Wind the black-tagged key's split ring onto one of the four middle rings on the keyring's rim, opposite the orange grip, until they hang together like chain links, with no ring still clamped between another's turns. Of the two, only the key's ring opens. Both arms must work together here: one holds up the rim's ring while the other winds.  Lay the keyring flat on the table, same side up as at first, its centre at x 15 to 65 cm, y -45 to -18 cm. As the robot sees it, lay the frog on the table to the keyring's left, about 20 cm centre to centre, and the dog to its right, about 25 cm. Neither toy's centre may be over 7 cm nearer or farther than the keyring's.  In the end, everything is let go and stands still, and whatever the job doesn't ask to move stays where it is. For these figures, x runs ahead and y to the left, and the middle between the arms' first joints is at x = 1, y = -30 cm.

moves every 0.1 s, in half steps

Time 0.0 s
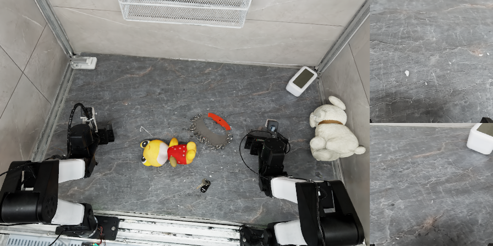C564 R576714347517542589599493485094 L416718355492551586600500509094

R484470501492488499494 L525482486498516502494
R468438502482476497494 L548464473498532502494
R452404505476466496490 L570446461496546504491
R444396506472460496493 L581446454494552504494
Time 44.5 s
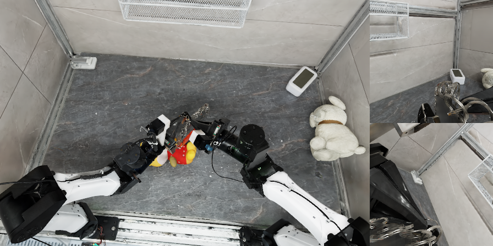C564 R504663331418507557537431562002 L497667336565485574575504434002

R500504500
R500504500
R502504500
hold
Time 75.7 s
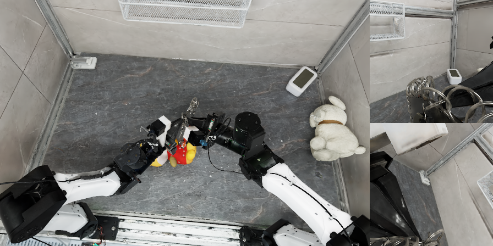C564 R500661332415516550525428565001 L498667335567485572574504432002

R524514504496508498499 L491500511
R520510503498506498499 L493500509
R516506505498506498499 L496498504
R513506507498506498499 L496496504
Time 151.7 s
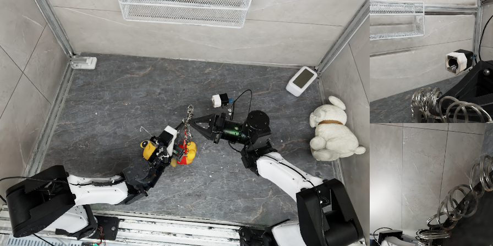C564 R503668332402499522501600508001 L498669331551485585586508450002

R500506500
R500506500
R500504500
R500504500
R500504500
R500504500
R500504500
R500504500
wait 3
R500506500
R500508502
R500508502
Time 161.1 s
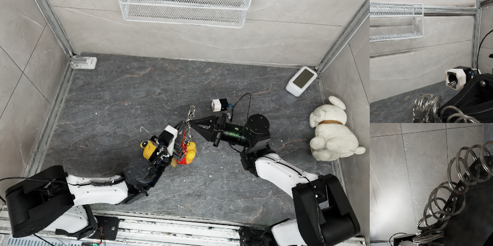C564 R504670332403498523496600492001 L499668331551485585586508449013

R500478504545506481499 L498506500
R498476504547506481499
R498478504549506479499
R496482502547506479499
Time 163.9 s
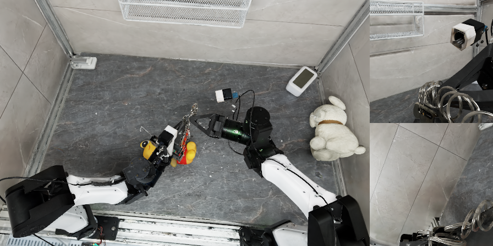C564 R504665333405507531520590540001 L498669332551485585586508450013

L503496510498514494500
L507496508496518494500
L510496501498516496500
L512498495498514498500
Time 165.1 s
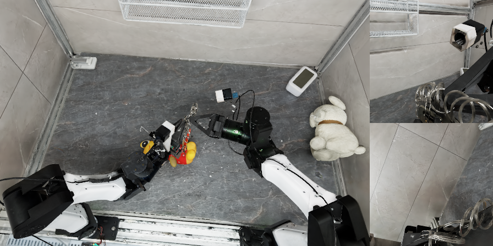C564 R504665333405508531520590540001 L499669333556486581582504443013

L502494498
L502496500
L502494500
L500494500
L500496500
L500496502
L500496502
L500496502
L500496500
L500496500
L500496502
L500496502
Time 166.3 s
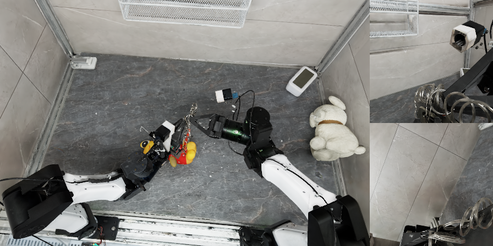C564 R504665333405507531520590540001 L499669333557485581582504443013

hold
hold
hold
hold
R500502502489498509499 L500502500504504502500
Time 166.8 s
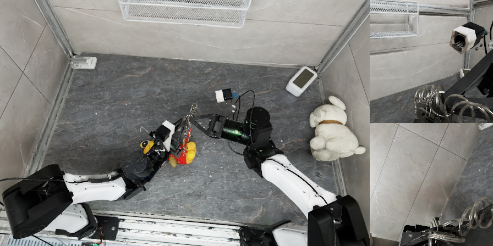C564 R504665333405507531520590539001 L499669334557485581582504443013

R500502502477498518499 L500504500506506502500
R502504502468496524499 L504506498510510501500
R504500502464496529499 L504510500510512503500
R502494500475496522499 L504514498508510503500
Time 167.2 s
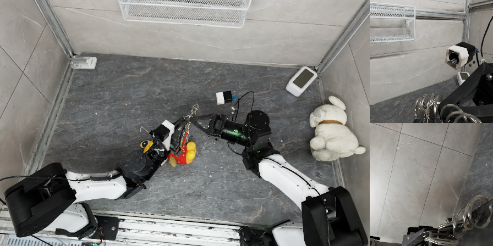C564 R504668334405502531510596525001 L499668334559482579581504441013

R502488496485496515499 L502514496506508504500
R500486494495494508499 L500514494504506504500
R500490494498496504500 L500520496502504506500
R500496494 L500524496501504508500
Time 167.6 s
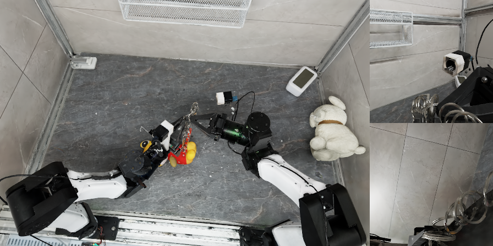C564 R504666334405499530506598521001 L499667334560479577579505439013

R502498496 L500524498499502508500
L500518500498500506500
L500510500
R502496502 L500508500
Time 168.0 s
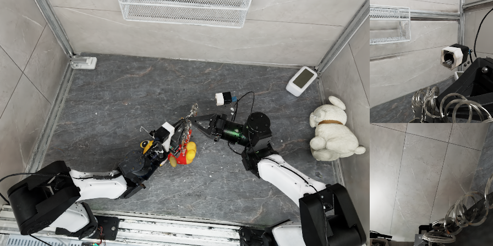C564 R504666333404499528505598521001 L499669333562481576578507438013

R502498502 L498504500
hold
hold
hold
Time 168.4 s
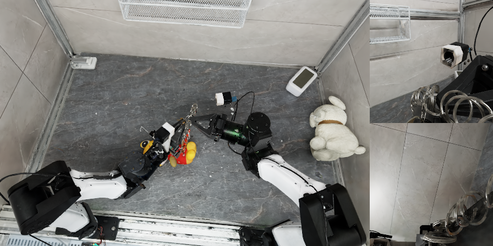C564 R504666333404499528505598521001 L499669333562481576578508438013

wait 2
L498502500
L496504500500502502500
L494506500
L494506500502502502500
L496502500
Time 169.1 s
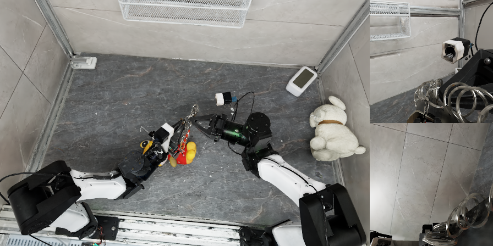C564 R504667333404499528505598521001 L499671333562483576578508438013

hold
L500494500
L500494500
L498492502
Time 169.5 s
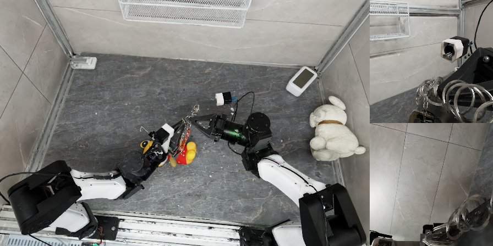C564 R504667333404499528505598521001 L499671333563483576578509438013

L498494502
L500494500
hold
hold
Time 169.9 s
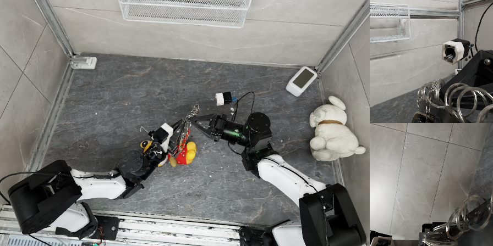C564 R504666333404499528505598521001 L498670333562481576578509438013

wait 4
L502502500
L502502500
L500502500500502500495
L500500500500500500495
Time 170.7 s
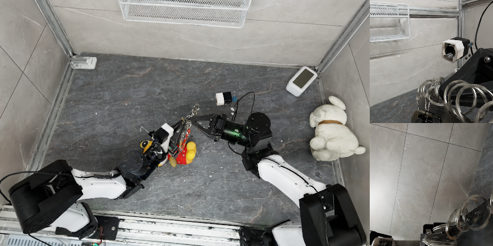C564 R504666333404499529505598522001 L499671333563482576578509438009

L500500500500500500495
L498500500500500500495
L498500500500500500495
hold
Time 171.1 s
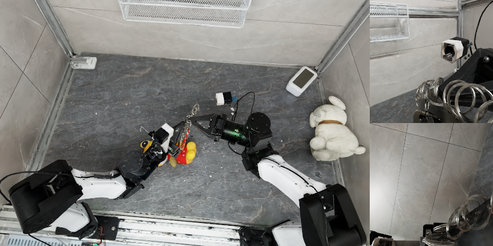C564 R504666333404499529505598522001 L499671333563482575578509438002

hold
hold
L498500500500500500507
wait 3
R500500500502502496500
R500502502503504492500
R502504502505506488500
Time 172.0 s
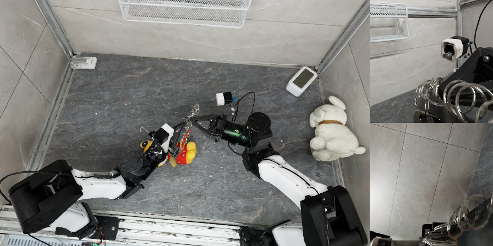C564 R504666333404500529507597523001 L499671333564482575577509437002

R502504506507508485500
R500504506507510485500 L498498502
R499504508507510485500 L496498504
R497506508500506494500 L496496504
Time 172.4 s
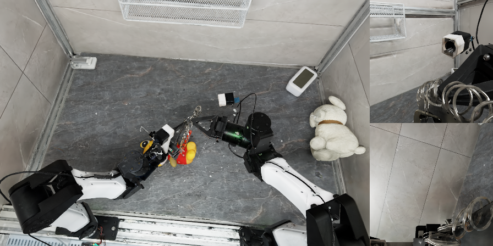C564 R505667333406504534514595526001 L499671333565482574576510436002

R497508508490504503500 L496498504
R497510508483502509500 L496498504
R494512506477502514500 L496496504
R494514506471502520500 L496496504
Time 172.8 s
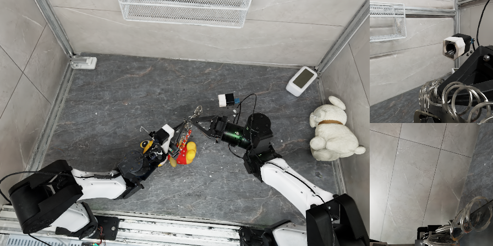C564 R505667333406503535511597521001 L499671333565482574576510436002

R494516506468500524500 L496498504
R494516504464500527500 L498498504
R494516502462498527500 L498496502
R494512500471498520500 L498496502
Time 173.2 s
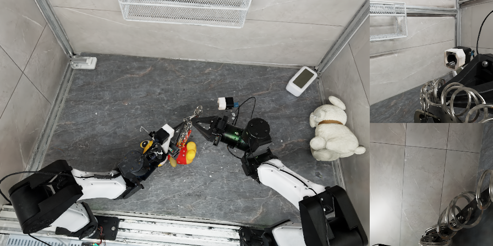C564 R505668333407497536500600507001 L499672333564483575577510436002

R494512500479498513500 L498494502
R494512500486498507500 L500494502
R494512500490498503500 L500494500
R494512500494498502500 L500494500
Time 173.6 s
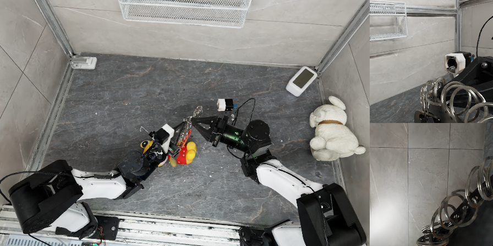C564 R505668333407495536496600502001 L499672333564483575577510437002

R494512500494498500500 L500494502
R496512500 L500494500
R496510498 L500494500
R496510498 L502494500
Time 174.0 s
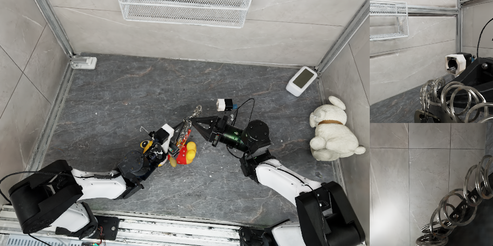C564 R505668334407495536495600502001 L499672333563483575577509437002

R498510498 L502494500
R498510498 L502494498
R498510498 L502494498
R498510498 L502494498
R498508498 L502494498
R500508500 L502494498
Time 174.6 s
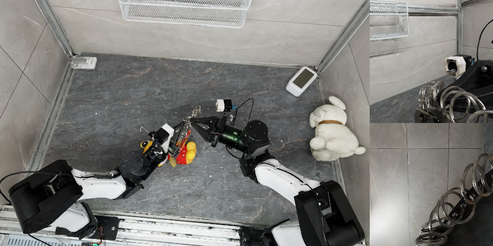C564 R504670334407496536496600500001 L499672333563483575577509437002

L502494498
L502496498
L502496500
hold
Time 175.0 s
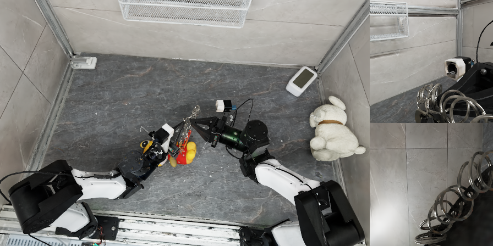C564 R504670334407496536496600499001 L499671333563482575577509437002

hold
hold
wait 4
L500498498502500500514
L500498500502500500512
